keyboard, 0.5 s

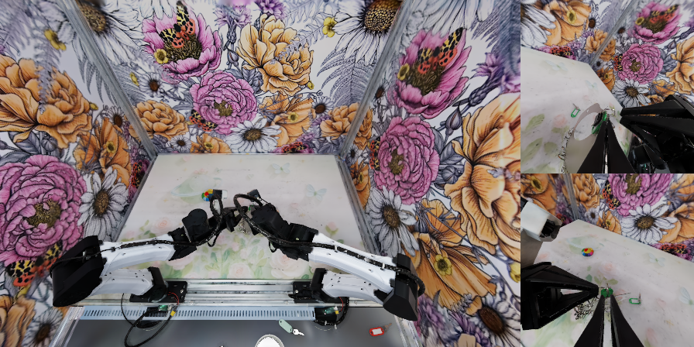R -26 636 373, -43 44 79, 86 -7 51, 9. L -62 655 381, 82 10 57, 49 -64 -59, 2. Camera 875, 0 76 65, 100 0 0

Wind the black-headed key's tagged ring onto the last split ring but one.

R> a4 f7 w5 i5 q2 j1 x1 L> s1 k7 l4 x2
